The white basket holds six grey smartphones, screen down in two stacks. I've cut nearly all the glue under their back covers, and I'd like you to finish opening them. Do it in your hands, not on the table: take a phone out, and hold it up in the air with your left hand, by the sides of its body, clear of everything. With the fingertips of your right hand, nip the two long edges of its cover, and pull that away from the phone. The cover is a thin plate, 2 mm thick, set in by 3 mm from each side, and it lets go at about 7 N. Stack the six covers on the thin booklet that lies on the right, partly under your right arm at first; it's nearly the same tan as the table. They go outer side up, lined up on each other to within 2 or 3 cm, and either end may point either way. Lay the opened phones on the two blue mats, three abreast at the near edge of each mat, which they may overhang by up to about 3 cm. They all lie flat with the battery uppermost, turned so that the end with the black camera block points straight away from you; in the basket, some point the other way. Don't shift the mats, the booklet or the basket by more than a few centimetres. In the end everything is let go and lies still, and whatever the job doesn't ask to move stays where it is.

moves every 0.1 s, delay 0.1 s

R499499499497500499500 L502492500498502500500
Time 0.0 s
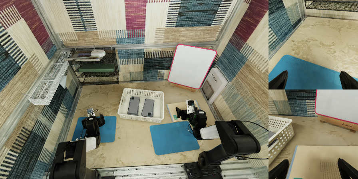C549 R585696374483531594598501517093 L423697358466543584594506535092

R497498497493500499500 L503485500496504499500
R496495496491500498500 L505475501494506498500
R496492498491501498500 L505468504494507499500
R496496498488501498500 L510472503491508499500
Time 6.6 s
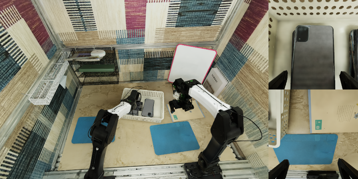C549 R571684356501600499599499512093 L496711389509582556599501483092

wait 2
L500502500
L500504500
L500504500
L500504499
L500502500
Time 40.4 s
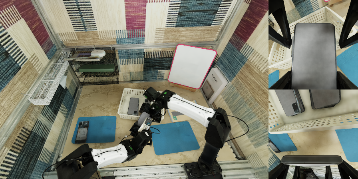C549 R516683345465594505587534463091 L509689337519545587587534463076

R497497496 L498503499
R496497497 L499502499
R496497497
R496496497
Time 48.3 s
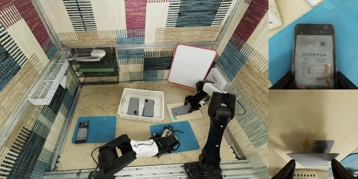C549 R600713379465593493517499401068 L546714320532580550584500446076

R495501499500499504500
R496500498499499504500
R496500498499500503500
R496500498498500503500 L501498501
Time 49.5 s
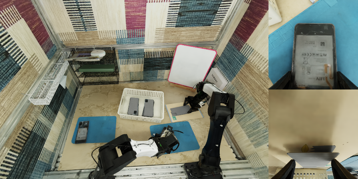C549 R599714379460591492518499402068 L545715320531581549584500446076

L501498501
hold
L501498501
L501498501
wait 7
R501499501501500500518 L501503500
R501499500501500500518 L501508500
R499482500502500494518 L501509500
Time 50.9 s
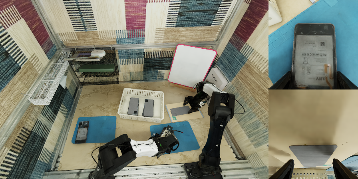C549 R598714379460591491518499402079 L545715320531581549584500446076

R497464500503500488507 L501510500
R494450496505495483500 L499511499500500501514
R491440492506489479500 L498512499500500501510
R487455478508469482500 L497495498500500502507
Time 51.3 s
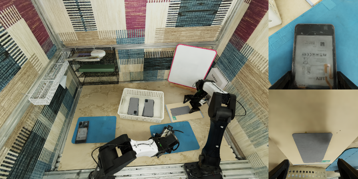C549 R597707378468595493521500402091 L546714321533580550584499446082

R486475463507451484500 L495480498499500503500
R486494452505437487500 L482469504499497504506
R485502449505429488500 L471459512499495502506
R483501456508425491500 L452467522499491503500
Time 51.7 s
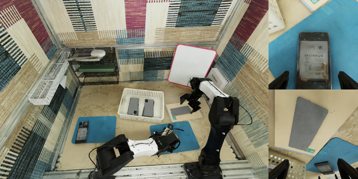C549 R591698367484598489561501421091 L546708322533580550585499447089

R482498462512423494500 L439481527498488504500
R480496469514422496500 L432495526496488507500
R478498471513422498500 L429504522494489508500
R475500473512422499500 L433502521494490507500
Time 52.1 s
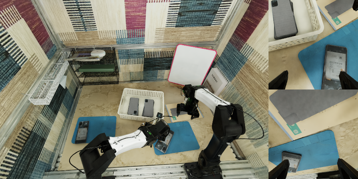C549 R583698351495599488599503484091 L530696334527578556592497460091

R473503474510422500500 L435499520495491506500
R471504474509422501500 L437497520495491505500
R469505475508422502500 L437498520494491505500
R466506476506423502500 L440499522494492504500
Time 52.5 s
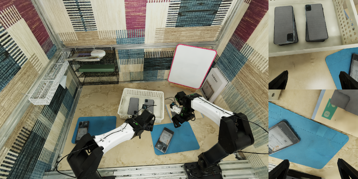C549 R574699341500600493581504558091 L509691346517579559597498475091

R464507476505423502500 L443500525494492504500
R462508477504423502500 L462503536494495503500
R462509476504423502500 L481503547495498502500
R460509477504423502500 L500509557496502502500
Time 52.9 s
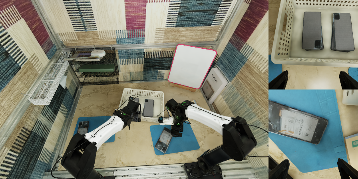C549 R562701332501600496517504598091 L491687359508580560599499488091

R459510478503424502500 L508521557494504503500
R465514483503431502500 L510535549493505503500
R472519487502438501500 L510543544493504503500
R485523494502451500500 L507552530493504502500
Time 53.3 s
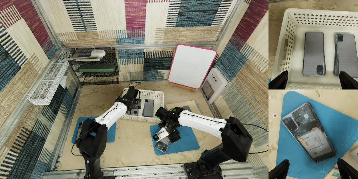C549 R548704324501600498446502584091 L493689381508579560599499489091

R493525498502461500500 L506556521494503502500
R498519501502475499500 L504549510496503501500
R498512501502484500500 L505539506497503501500
R497507501502491500500 L504525503
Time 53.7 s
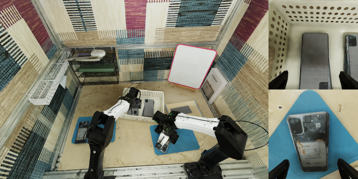C549 R546709323501600498421502561091 L493702388507582557599500488091

R499506500501495499500 L503520500
R500505499501496499500 L502519498497502500500
R501506498500497498500 L501520496497501501500
R501505498 L501521495496501501500
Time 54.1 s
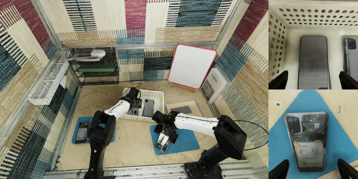C549 R545709324500600500418500557091 L494703389508581559599500487091

R501504499 L500520494496501501500
R501502499 L499516494496501501500
L500509495
L500502499
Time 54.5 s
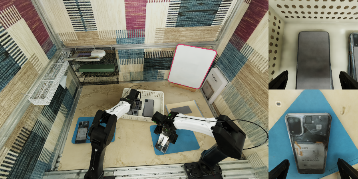C549 R545711324502600500417502555091 L494707388507582556599501486091

hold
hold
R504503500 L499504498
R507507500500499501500 L499508497
R507506501 L499508498
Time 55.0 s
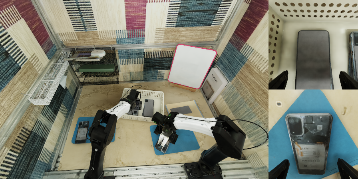C549 R546711323502600499416502555091 L494708388507583556599501486091

R503506502 L500508500
R499504505 L501507502
R499506504 L500509501
R500506503 L500510501
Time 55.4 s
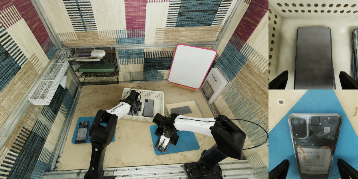C549 R547714322502600499416502553091 L494711387507583555599501486091

R500508503 L500509501
R500509503 L500509502
R500508503 L500507502
R499505503 L500505502
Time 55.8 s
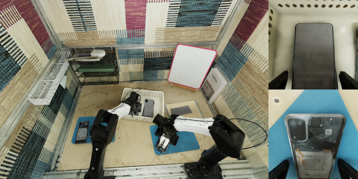C549 R547716322502600500415502553091 L494714387507583555599501486091

R499501503 L500502502
R500500502
hold
hold
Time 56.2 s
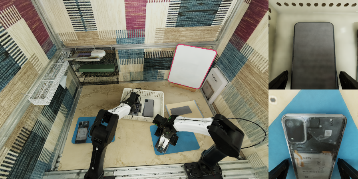C549 R547717323501600500415501553091 L494715387507583555599501486091

hold
hold
hold
hold
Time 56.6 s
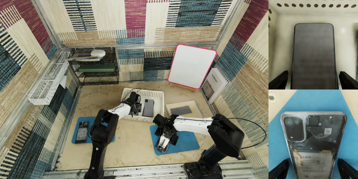C549 R547717323501600500416501554091 L494715387507583556599501486091

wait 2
R499500500500500500468 L500500500500500500468
R499500500500500500468 L500500499500500500468
R499500500500500500482 L500500500500500500483
R500500500500500500484 L500500500500500500484
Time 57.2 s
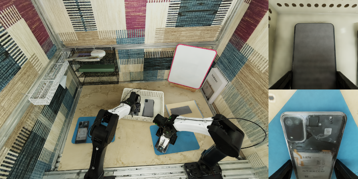C549 R547717323501600500416501554076 L494715387507583556599501486076

R500500500500500500484 L500500500500500500484
R500500500500500500484
R500489500 L500491500
R500478500 L500481500
R506471500500512500490 L500464500
R511465503501524501490 L500447501
R520469504501540501490 L500426502
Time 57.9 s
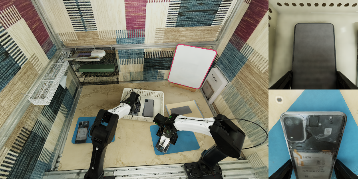C549 R549714323502600499418503557076 L494714387507584554599501486076

R527476504501552501490 L501407505504500499490
R531484502500560500490 L506404491510502499490
R532489500500563500490 L510410474514504500490
R534493498499564500490 L513436452516506502490
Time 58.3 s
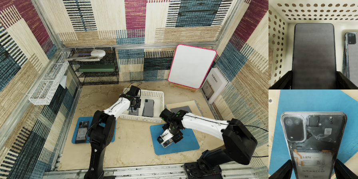C549 R557708325501600500454501589076 L494698386507584553599501485076

R532494499500565500490 L519458441517508504490
R531494500501565500490 L522473440520509505490
R530495500501565500490 L522474447525509505490
R530495501501565500490 L520469458530509503490
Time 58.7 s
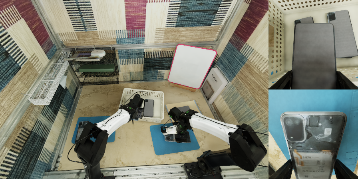C549 R568708325501600498515501599076 L498695362508582557596509473076

R531495501501565500490 L519464466534509501490
R530495502502565500490 L519464471535508500490
R530495502502565500490 L519466472535508500490
R529497502502564500490 L518465481531506498490
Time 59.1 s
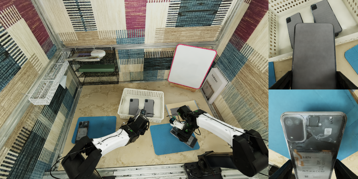C549 R579708324501600498572501569076 L503697343512570570589523461076

R529499502502562500490 L515462488528504496490
R519507501502545500490 L512459497524501494490
R510514502503528500490 L510460499522499493490
R502516505504514500490 L508463503518498493490
